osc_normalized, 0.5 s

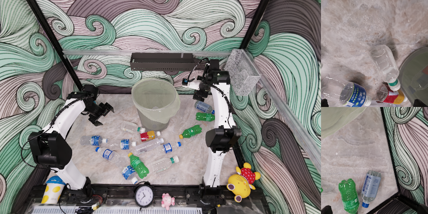R 482 -274 304, 54 20 -82, 83 -24 50, 91. L 375 250 182, 25 -23 -94, 70 -63 34, 94. Camera -127 -71 879, 64 0 -76, 1 -100 0

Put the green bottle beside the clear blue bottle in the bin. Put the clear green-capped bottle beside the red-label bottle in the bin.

[0.012, -0.218, -0.385, -0.203, 0.267, 0.021, -0.92, 0.098, -0.059, -0.151, -0.151, 0.219, 0.263, -1.00]
